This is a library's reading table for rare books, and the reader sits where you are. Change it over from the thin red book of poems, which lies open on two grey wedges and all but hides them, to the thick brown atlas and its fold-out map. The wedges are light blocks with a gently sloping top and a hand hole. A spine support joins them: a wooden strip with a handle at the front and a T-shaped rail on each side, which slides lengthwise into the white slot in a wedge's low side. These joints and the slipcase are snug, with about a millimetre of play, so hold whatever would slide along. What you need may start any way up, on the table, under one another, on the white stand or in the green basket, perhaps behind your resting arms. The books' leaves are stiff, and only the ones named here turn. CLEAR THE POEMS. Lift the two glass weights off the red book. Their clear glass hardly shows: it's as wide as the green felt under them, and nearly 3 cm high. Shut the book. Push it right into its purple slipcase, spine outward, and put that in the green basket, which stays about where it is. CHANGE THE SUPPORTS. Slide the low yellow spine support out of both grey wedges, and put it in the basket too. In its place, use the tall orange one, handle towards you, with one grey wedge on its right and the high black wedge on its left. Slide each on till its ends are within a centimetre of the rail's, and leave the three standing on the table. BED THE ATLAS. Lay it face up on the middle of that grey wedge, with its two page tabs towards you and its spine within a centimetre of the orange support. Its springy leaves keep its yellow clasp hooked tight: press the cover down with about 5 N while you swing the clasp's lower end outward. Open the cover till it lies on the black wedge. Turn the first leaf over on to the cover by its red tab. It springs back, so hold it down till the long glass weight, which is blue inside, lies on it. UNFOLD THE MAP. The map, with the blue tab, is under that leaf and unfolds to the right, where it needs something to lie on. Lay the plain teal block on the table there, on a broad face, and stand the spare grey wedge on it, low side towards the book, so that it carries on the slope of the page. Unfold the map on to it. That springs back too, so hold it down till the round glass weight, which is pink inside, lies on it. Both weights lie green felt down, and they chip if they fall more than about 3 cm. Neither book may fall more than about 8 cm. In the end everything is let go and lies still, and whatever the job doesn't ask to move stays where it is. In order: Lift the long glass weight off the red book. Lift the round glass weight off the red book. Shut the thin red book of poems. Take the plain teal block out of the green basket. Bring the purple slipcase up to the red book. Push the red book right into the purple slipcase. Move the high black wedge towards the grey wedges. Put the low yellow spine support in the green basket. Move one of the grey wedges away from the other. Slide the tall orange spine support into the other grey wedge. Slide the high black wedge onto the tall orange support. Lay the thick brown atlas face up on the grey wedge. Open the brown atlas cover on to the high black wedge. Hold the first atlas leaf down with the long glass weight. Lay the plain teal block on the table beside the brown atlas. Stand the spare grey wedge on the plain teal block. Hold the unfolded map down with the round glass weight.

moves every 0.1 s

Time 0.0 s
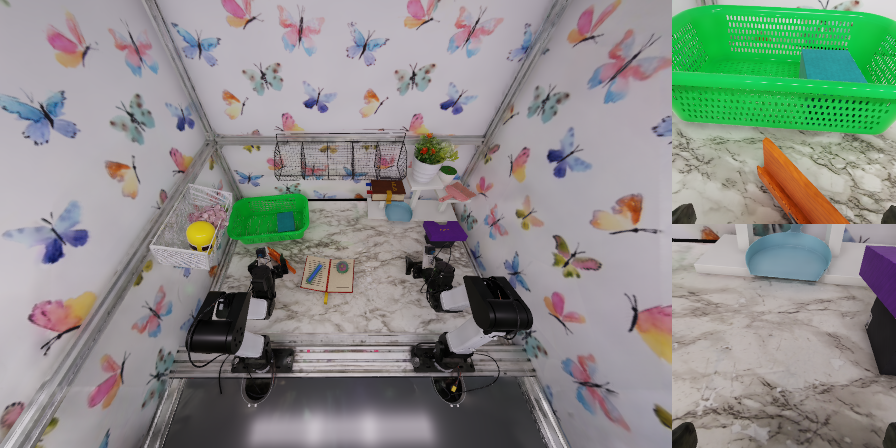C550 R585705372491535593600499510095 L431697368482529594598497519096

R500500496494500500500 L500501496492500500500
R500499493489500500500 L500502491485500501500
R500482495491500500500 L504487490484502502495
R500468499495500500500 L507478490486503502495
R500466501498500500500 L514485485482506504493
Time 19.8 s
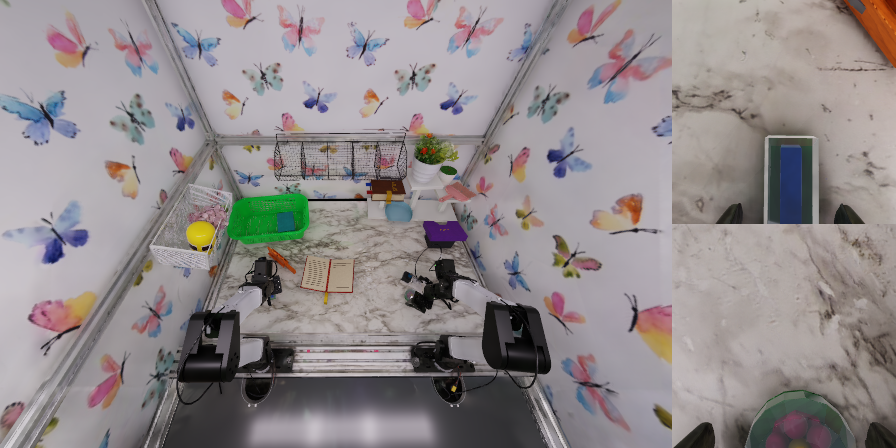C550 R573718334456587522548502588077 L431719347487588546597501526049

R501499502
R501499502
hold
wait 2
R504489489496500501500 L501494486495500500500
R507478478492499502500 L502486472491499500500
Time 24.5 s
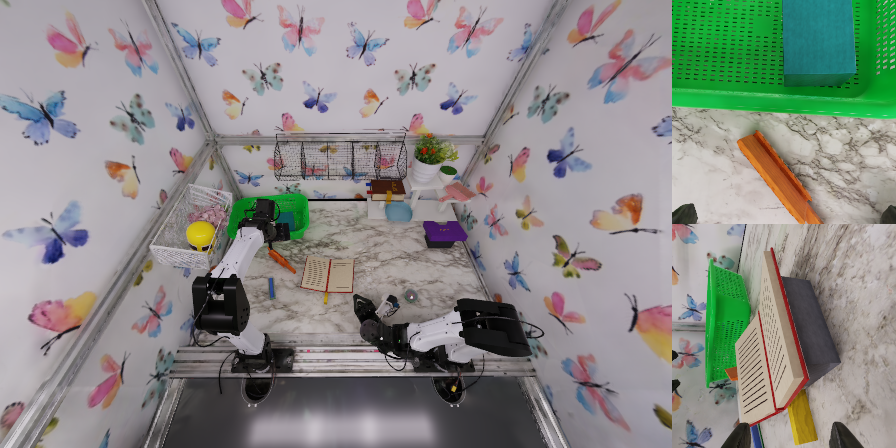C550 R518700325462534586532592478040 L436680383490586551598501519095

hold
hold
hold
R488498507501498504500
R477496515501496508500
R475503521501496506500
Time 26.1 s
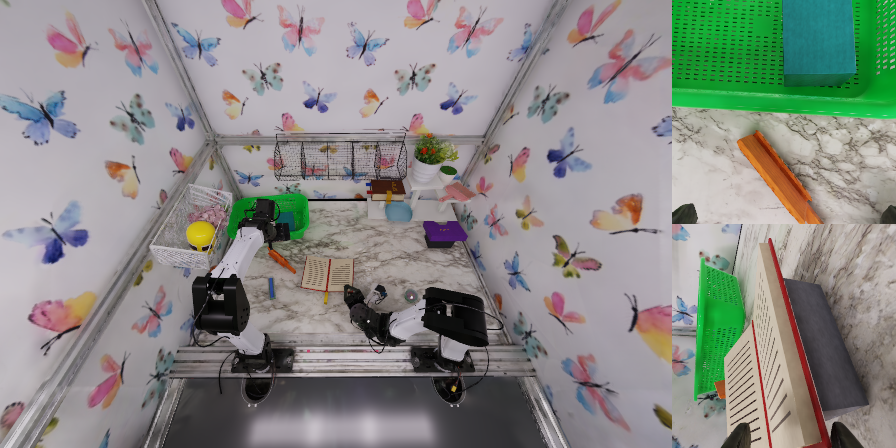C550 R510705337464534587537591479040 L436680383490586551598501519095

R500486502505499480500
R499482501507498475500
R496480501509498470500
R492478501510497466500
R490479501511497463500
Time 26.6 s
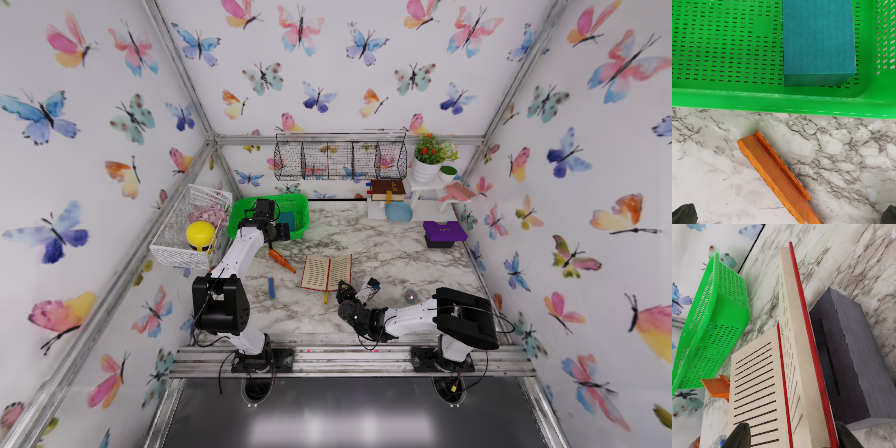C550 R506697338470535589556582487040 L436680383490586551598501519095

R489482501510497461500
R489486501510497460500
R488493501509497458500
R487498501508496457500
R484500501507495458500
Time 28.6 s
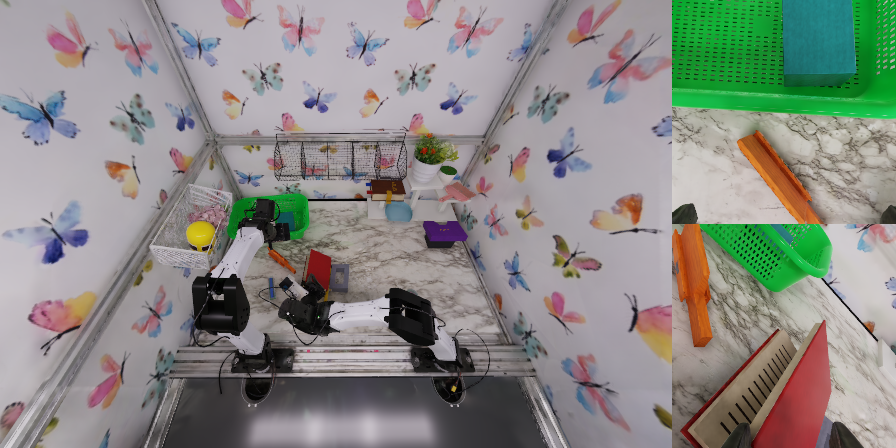C550 R471694340484535592565434537040 L436680383490586551598501519095

R485521501506488466500
R486520501505489469500
R491517501504492475500
R493515501503494479500
R497513499502496483500
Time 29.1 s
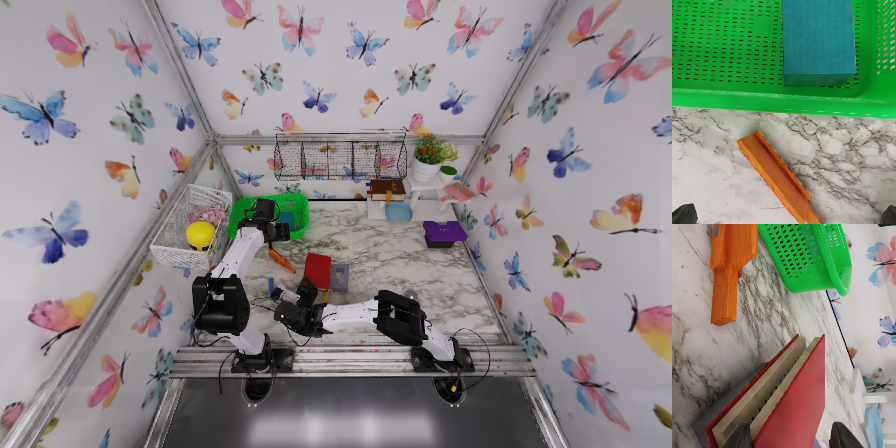C550 R467699340484536592538416539039 L436680383490586551598501519095

R499513497502497485500
R501512490501498488500
R501511484501498490500
R501508483500499492500
R501507484500500494500
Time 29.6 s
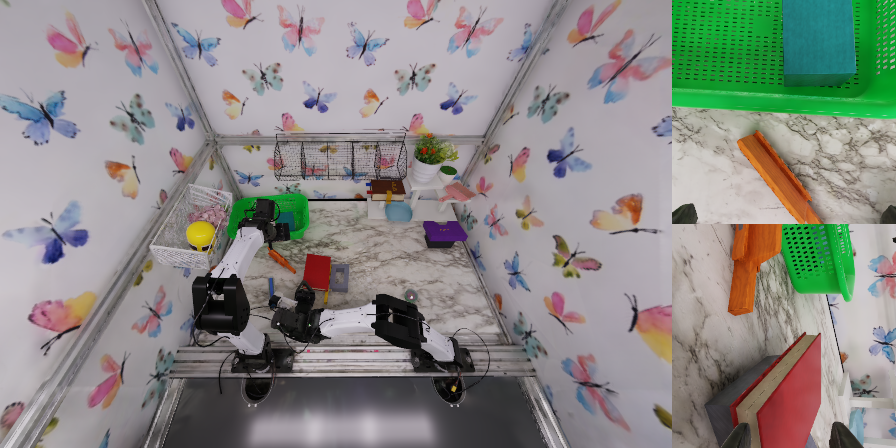C550 R467700335485536592526412539039 L436680383490586551598501519095

R503499487500501495500
R506492489500501496500
R504489490500501498500
R502484491500501502500
R500483495500501503500
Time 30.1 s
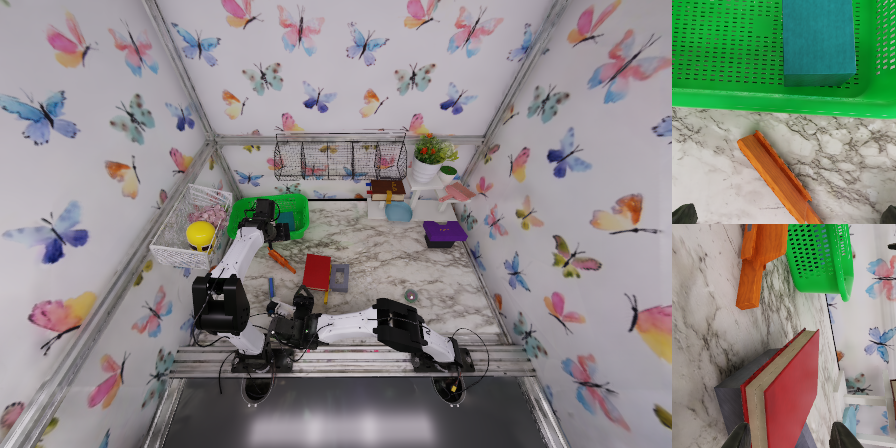C550 R467699330485537592523411539039 L436680383490586551598501519095

R501486498500501503500
R502487501500501503500
R502488501500501503500
R502488501500501503500
R502488501500501503500
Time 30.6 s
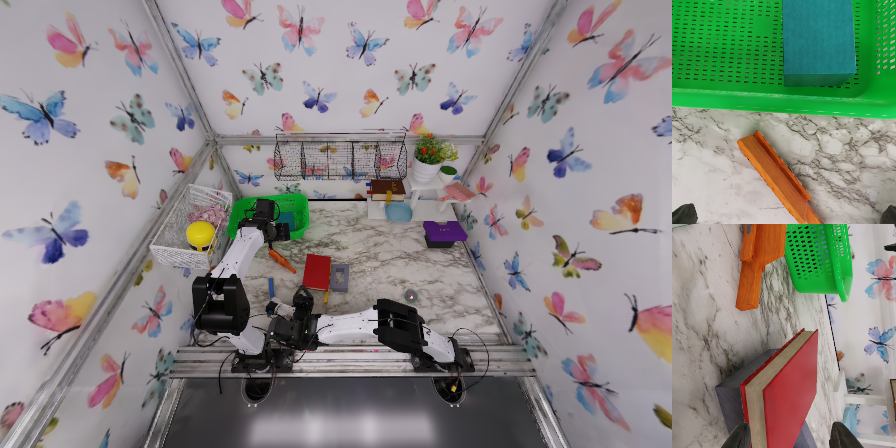C550 R466698330485537592524411539039 L436680383490586551598501519095

R502489501
R501492501
R501497501
hold
hold
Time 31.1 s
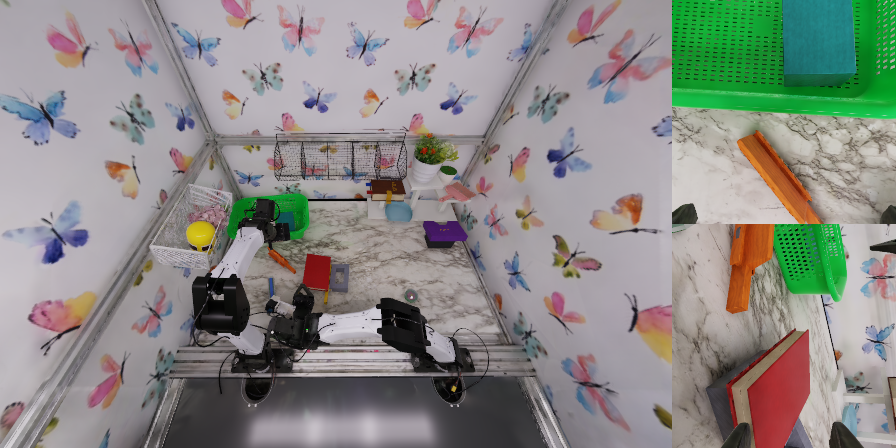C550 R467695330485536592526412539039 L436680383490586551598501519095

hold
R514505502494506497500
R527509503487511494500
R532509505482517499500
R536517507478520502500
R539527509475524505500
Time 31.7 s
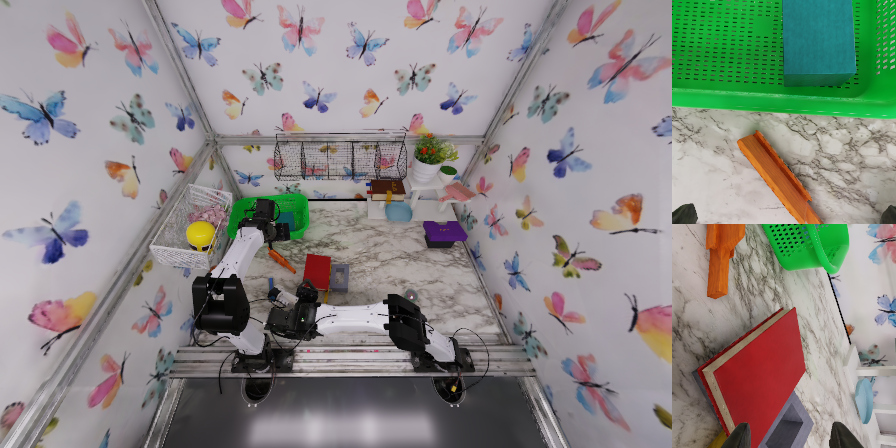C550 R472688332495547588541420545039 L436680383490586551598501519095

R540535509472526506500
R538536507471527507500
R535533505471528509500
R533531504471527510500
R532530503471527510500
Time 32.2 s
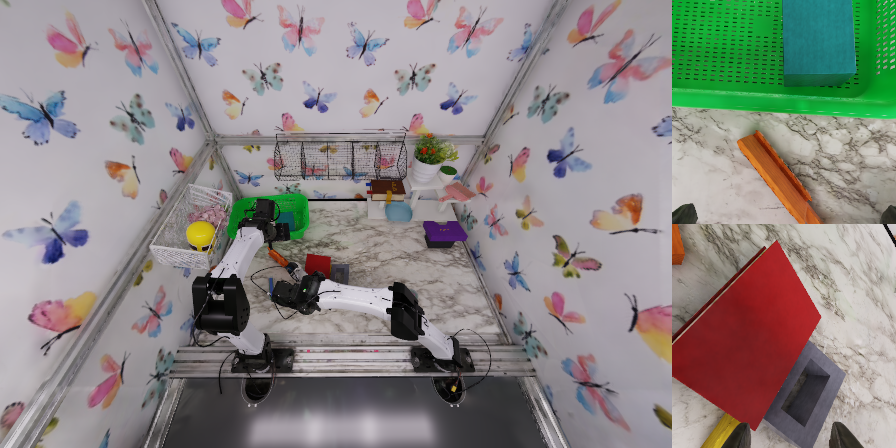C550 R481689338507568573568443547039 L436680383490586551598501519095

R531530502470526509500
R529525501470526510500
R528522501470526511500
R527520500470526511500
R527517499470525512500
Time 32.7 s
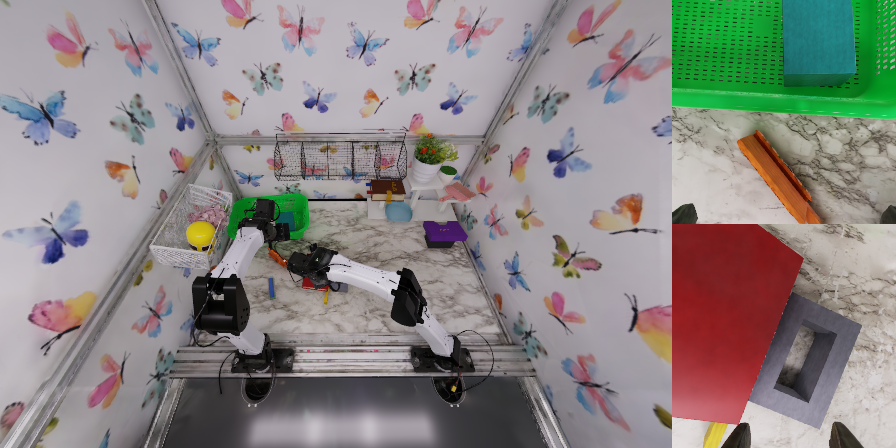C550 R492692345513588545590470533039 L436680383490586551598501519095

R525512499470525513500
R525510499471524513500
R524506499472523513500
R518505501477520514500
R512506503481518515500
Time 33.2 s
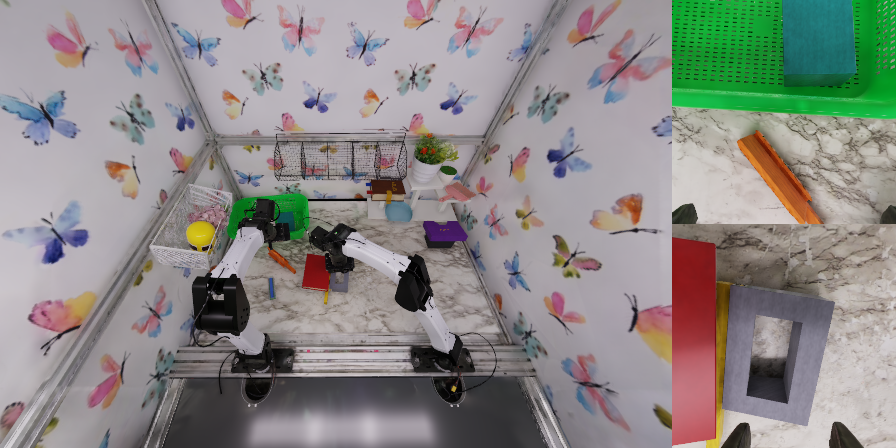C550 R503695353506599513600494503039 L436680383490586551598501519095

R508516502485513512505
R505527501488510510505
R504529496490505505505
R503525492492503502500
R500514493495501502500
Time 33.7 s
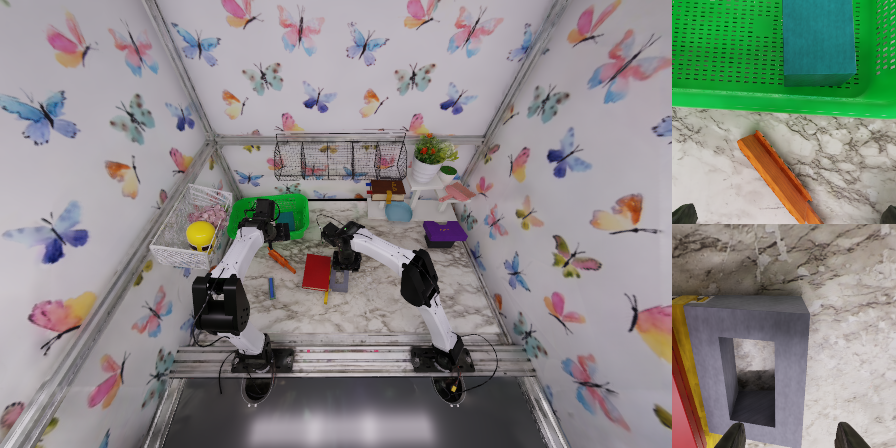C550 R507702354500600503600500491045 L436680383490586551598501519095

R499509493495500501500
R499505494496499501500
R499504494496499501500
R499504494496499501500
R499504494496499501500
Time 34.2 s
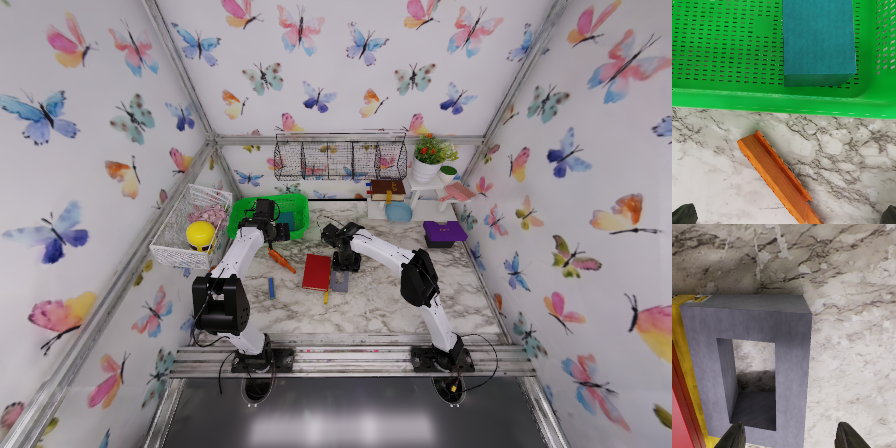C550 R507702354500600503600500491045 L436680383490586551598501519095

R499504494496499501500
R500504495497499500500
R501504496
R502504497
R503503498
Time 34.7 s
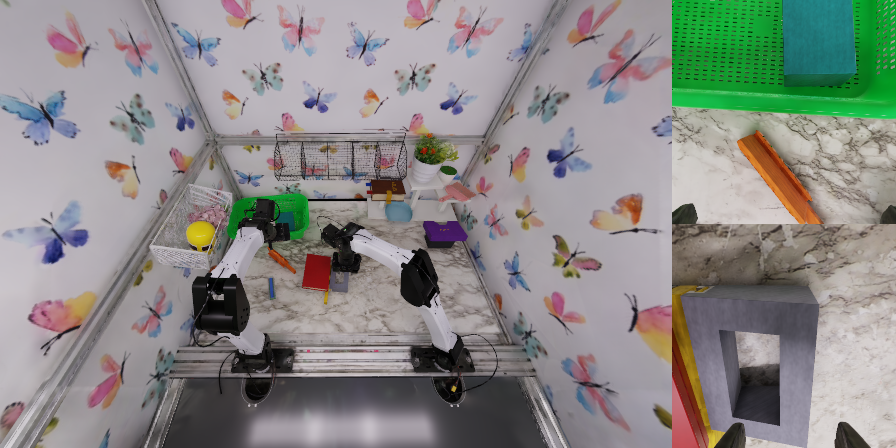C550 R507703353499600500600501491045 L436680383490586551598501519095

R502503499
R501502500
hold
hold
R500510503500500501500 L501502515502500500500
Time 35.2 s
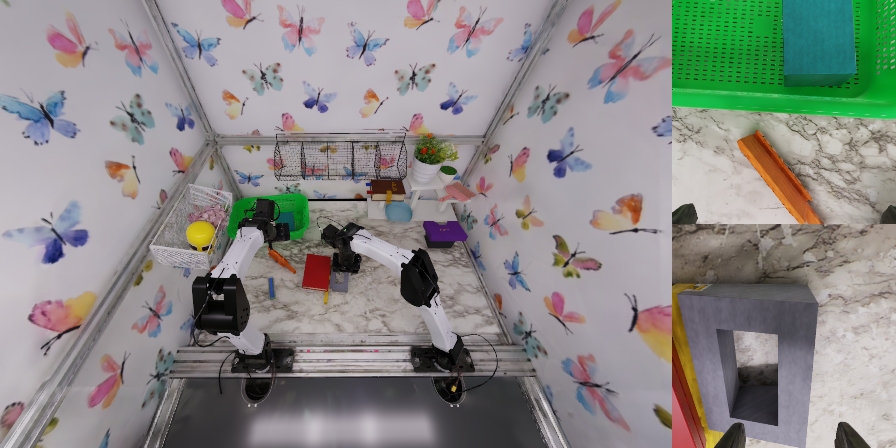C550 R507703353499600500600501492045 L436680383490586551598501519095

R498519506501501503500 L502503530503501500500
R497518507501501503500 L502503530503501500500
R496515508502501504500 L502507532502501499500
R494512509503501504500 L502509531500501499500
R496517505502501502500 L503513537499502499500
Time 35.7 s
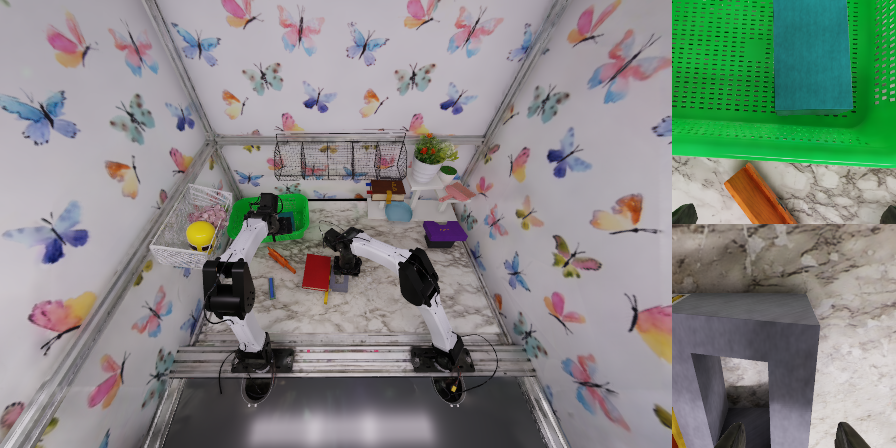C550 R508710353499600499600501491045 L437684395490585551598501519095

R496517505 L503518537497502499500
R496516505 L504520535496502499500
R497515504 L504517532497502499500
R497512504 L503512522497502499500
R498509504501500501500 L503511516497502498500
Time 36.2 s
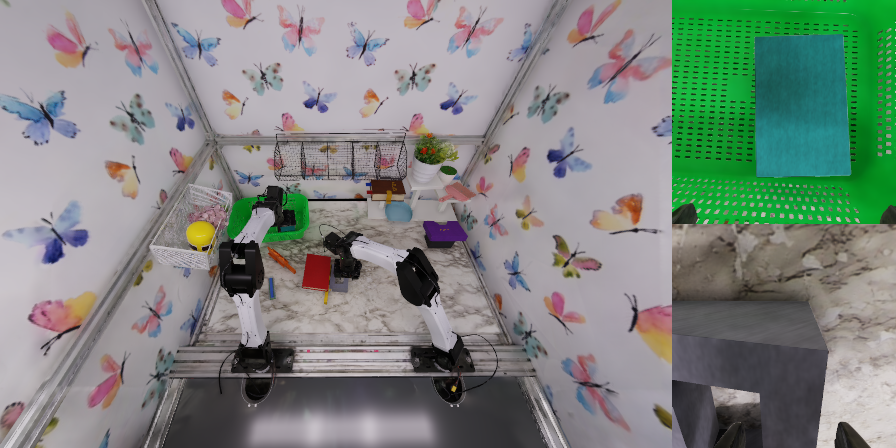C550 R508714353498600499600502491045 L437690409490586549598502518095

R498507504500501501500 L503511513497502498500
R499507502 L503511513497502498500
R500508501 L503512511496502498500
R500508501499501499500 L503511506496502499500
R500506502 L503509504497502499500
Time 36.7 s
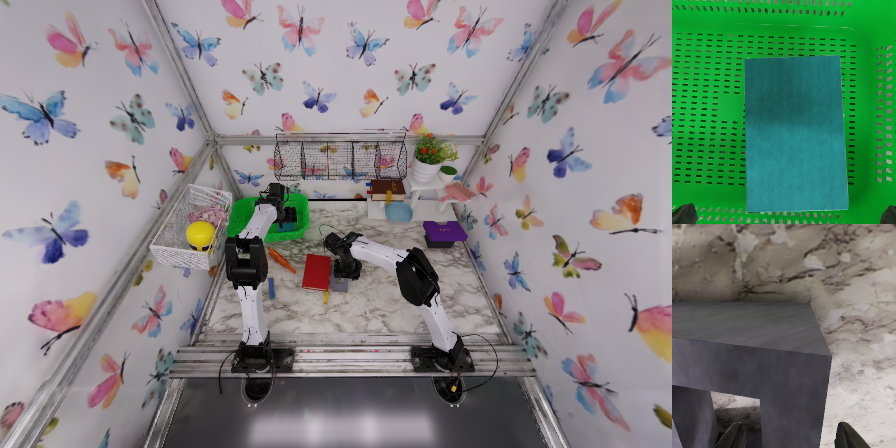C550 R508715352498600499600502491045 L437692415490587548599502517095

R499505503 L503509502497502499500
R499505503 L503509504498501499500
R499505503 L503510506
R499504503 L503511506
R499503502 L503509504
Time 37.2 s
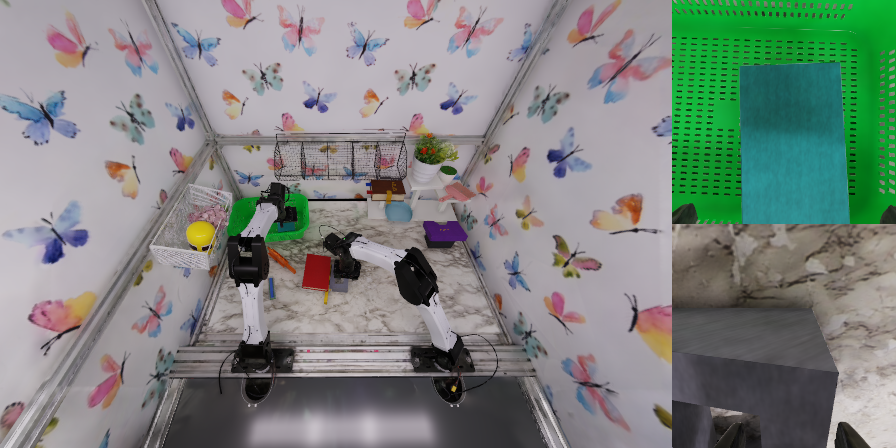C550 R508716353499600499600501491045 L438694418490587548599502517095

R499500501500500500494 L503507501
R499500501501500501494 L503505499
R499500500501500500495 L503504499
R500500500 L503505499
L503505499
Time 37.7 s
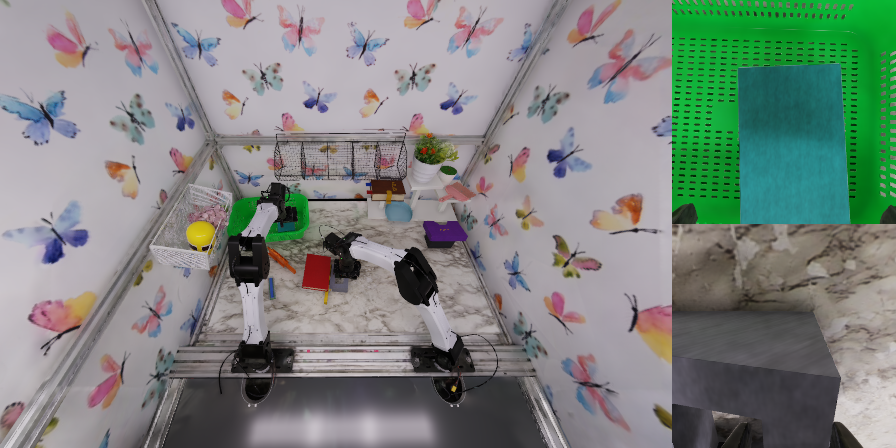C550 R508716353498600499600502491039 L438695418490587548599502517095

L503505499
R500500500500500500493 L503504499
R500500500500500500493 L502502499
hold
hold
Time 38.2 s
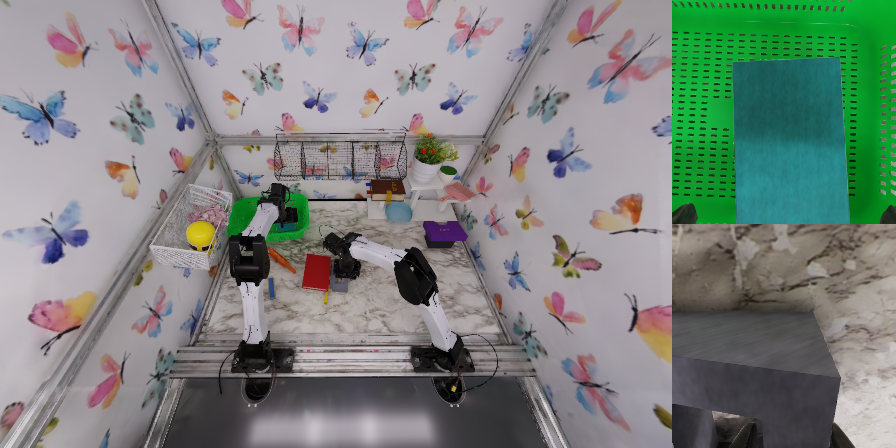C550 R508716353498600499600502491033 L438696418491588547599501516095

hold
hold
R500500500500500500467
R500500500500500500467
R500500500500500500481
